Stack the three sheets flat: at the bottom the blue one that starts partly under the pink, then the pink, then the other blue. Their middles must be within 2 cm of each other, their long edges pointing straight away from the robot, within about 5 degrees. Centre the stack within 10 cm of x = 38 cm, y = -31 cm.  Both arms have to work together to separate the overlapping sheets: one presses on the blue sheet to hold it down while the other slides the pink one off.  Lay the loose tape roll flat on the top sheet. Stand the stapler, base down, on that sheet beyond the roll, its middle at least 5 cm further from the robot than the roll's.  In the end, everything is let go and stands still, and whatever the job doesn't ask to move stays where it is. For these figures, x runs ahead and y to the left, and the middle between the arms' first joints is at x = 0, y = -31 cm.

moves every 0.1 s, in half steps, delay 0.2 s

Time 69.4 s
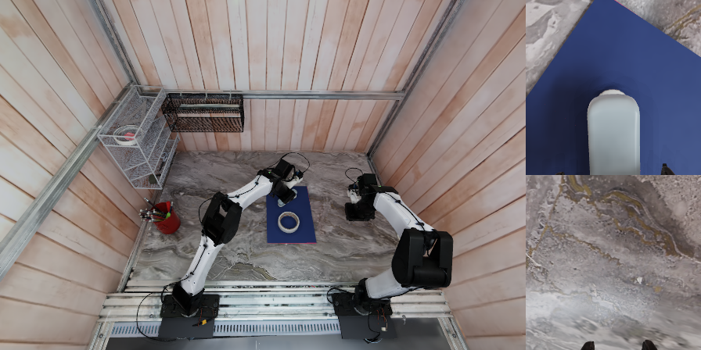C550 R595702356500599517600500500029 L531704389540587528558500418055

L368436399505506495500
L387456413506508492500
L401466420508510492500
L433468440508510492500
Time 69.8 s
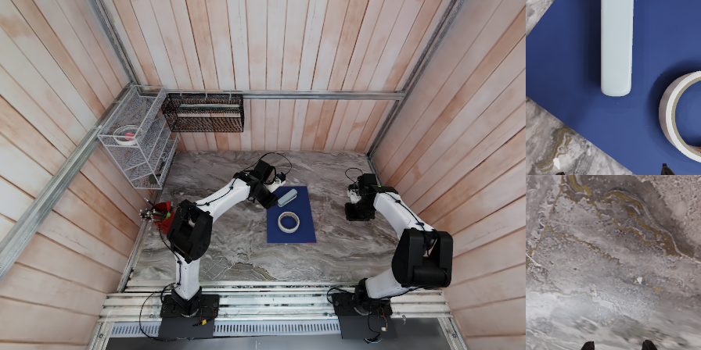C550 R595702356500599517600500500029 L509695374537589528561499421055

L454468453508512492500
L479472470508512492500
L485480473505512495500
L495484481505510495500
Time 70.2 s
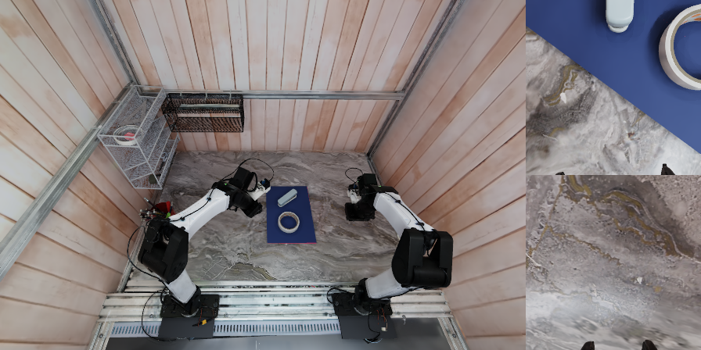C550 R595702356500599517600500500029 L496692365538588529561500421055

L501484485505510495500
L503484487503508495500
L504482489503508495500
L504482491505508495500
